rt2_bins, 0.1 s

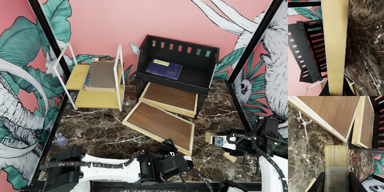R 198 -276 204, 52 41 -75, 84 -10 53, 37. L 190 -62 180, 84 -34 -43, -35 28 -89, 14. Camera -120 52 880, 63 0 -77, 1 -100 0

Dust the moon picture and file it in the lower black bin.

0 128 128 128 128 128 128 255 130 129 133 124 125 131 255
